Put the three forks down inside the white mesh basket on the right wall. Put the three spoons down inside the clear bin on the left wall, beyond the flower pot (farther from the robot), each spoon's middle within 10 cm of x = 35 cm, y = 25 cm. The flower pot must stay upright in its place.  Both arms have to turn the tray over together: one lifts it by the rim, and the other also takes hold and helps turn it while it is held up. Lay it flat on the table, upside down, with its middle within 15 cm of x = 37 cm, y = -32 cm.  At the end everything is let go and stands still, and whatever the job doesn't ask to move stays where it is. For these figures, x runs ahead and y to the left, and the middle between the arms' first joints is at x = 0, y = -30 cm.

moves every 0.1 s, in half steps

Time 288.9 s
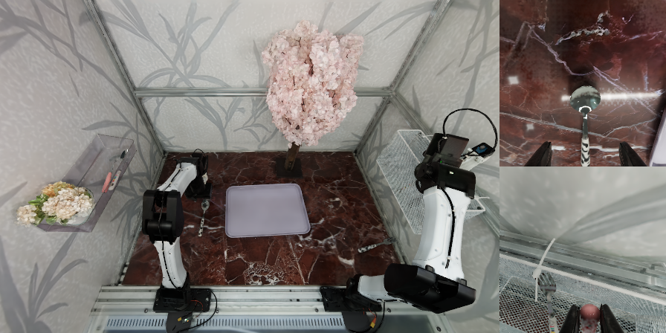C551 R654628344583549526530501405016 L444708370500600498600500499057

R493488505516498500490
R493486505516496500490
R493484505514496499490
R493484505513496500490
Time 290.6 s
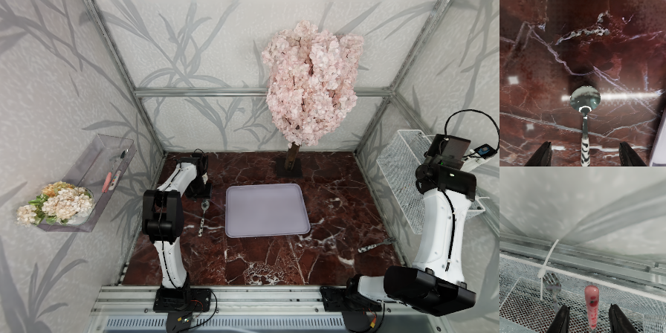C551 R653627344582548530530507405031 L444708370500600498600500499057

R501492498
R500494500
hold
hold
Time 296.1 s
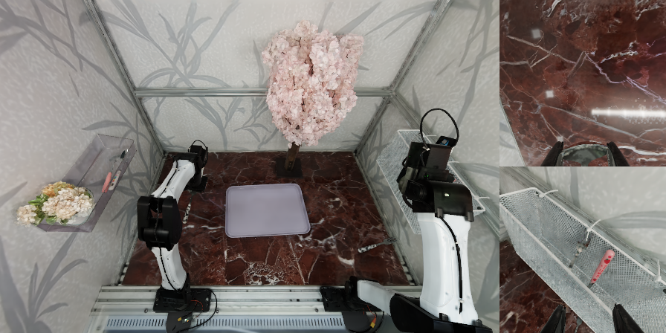C551 R630621341575545548563473427038 L435694375475596515596526490037

R469524515475466492500 L454356513531510537490
R471526515475466492500 L455358509531510537490
R471532515475466492500 L458354509533510539490
R470532514475466492500 L458350506531510540490
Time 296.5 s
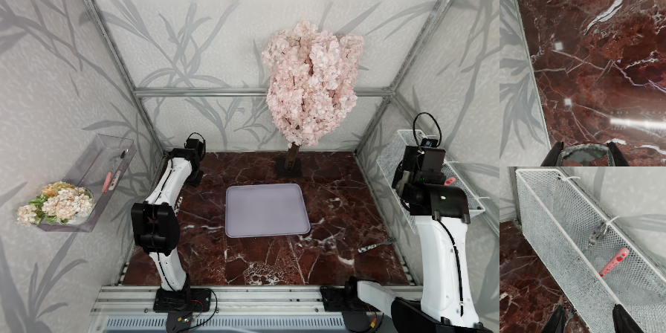C551 R627625342570548552571461441038 L429681377463589525590541488037

R470532514475466492500 L459350507531510540490
R471532515475468492500 L462346507531508540490
R473536513475468492500 L464344506533508541490
R473538513475468492500 L466346503531508540490
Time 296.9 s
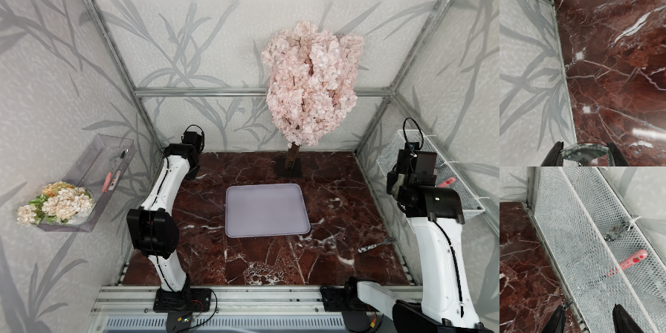C551 R623630343566553554575451457038 L425668380451580535582556487037

R474540512475468492500 L469342500531506540490
R474540512475468492500 L470338501533506541490
R475540513475468492500 L473336498533506541490
R477542512475468492500 L474336493533504541490
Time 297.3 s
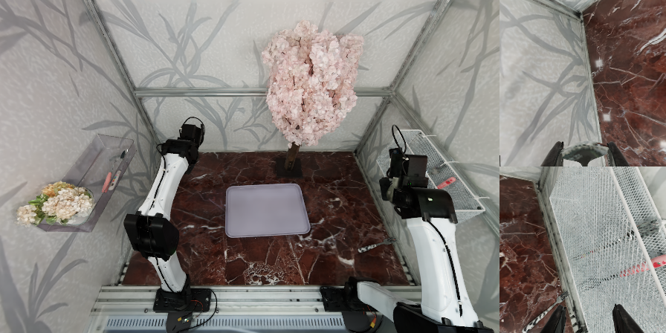C551 R621637343561558554577442474038 L422655382441569543571569487037

R477542512474468493500 L475330492536502541490
R481528510483476496500 L479356490531500532490
R479530509484476497500 L480354486532500530490
R481538507480474496500 L473350485532498533490
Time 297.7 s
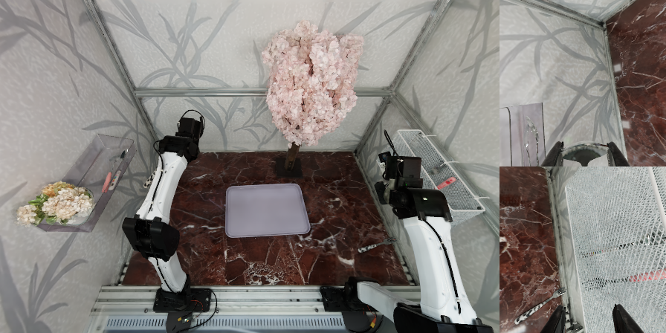C551 R619642344558562553577437488038 L420643383434558548560579488037

R479550506475472495500 L468338485535496536490
R482534506481476497500 L473358482533496529490
R482532506484476497500 L472356481533494529490
R483536504481474497500 L456358478531492529490
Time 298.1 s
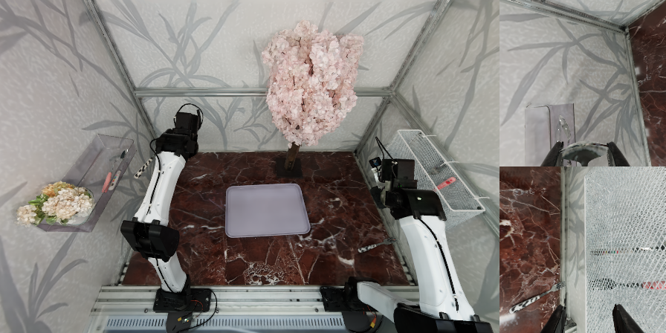C551 R617647344555566551575434503038 L418633385428546552549586491037

R482550503474470496500 L439348479534490531490
R482550503474470496500 L433352480533488529490
R483552501473468495500 L417366471530484526490
R484556500471468494500 L409374464530482523490
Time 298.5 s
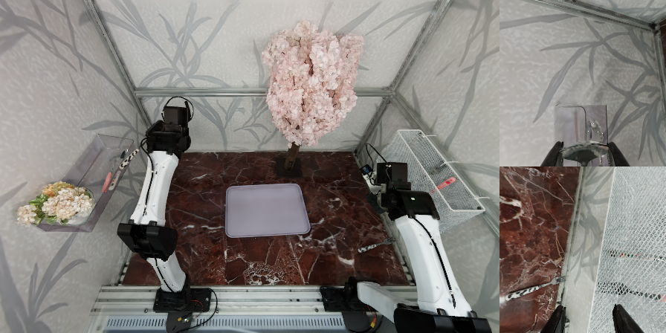C551 R616655343552571548571433521038 L409623387422535552539592496037

R486552498473470495500 L416388462528482519490
R487552497473470495500 L415400451528478516490
R488552495473468495500 L418410442526476512490
R490552494474470496500 L425416440525478511490
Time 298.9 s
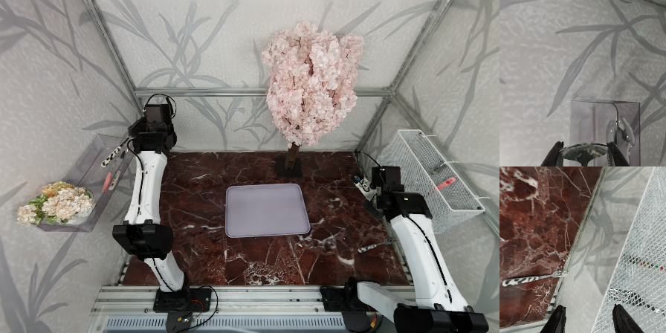C551 R615662342549575543565435540038 L395619385416530546534594501037

R491554492471468496500 L423428434523476507490
R491556489470466495500 L422436431524474502490
R492548491476472498500 L440438438524478502490
R496554486471468496500 L446456443525480492490
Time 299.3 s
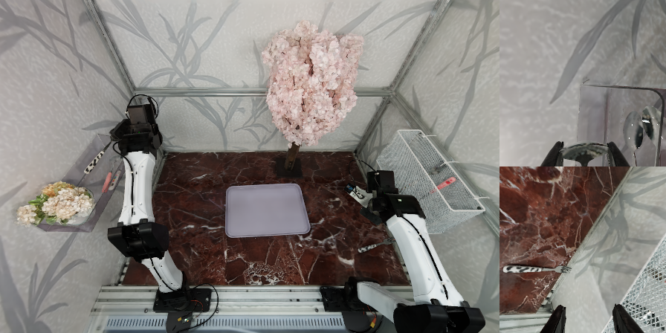C551 R614670340547580539555440557038 L383619379412530537534594506037

R497558482469464497500 L451472450524482484490
R498568477463460497500 L454490458526482475490
R497572473461458496500 L458514469523484470490
R496570470460456497500 L473528479520488467490
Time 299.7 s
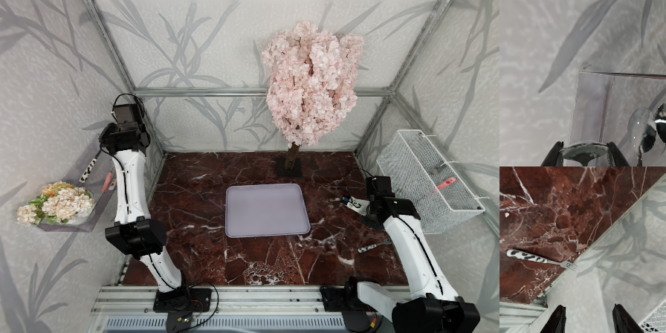C551 R614679337544584531542450576038 L375623376413539531545589513037

R496570468460454497500 L480528483520492467490
R497568466459454499500 L492502482520494477490
R497570463460454500500 L499478480520494489490
R495570459459454502500 L503462484520496496490
